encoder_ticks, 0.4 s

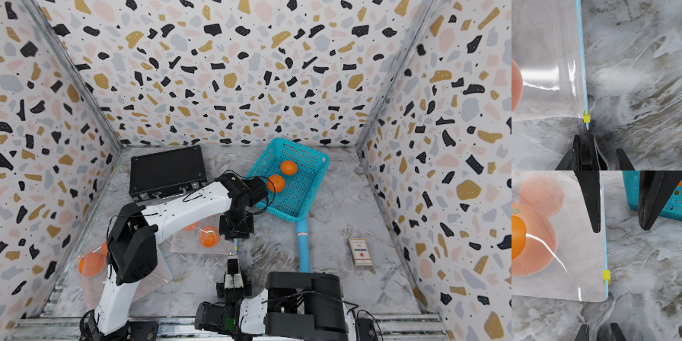R joints 84 114 41 9 71 63, 185 -4 27, 95 7 -31, 6 -100 -1, 14. L joints -50 126 108 -77 6 -53, 247 -17 85, -12 -2 -99, 4 -100 2, 25. Camera -57 -55 792, 64 -2 -77, -1 -100 2
3007,3348,2520,2151,2851,2764,14,1478,3476,3273,1177,2115,1448,25

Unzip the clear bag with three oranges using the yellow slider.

3001,3352,2510,2160,2844,2751,14,1487,3500,3276,1162,2129,1452,26
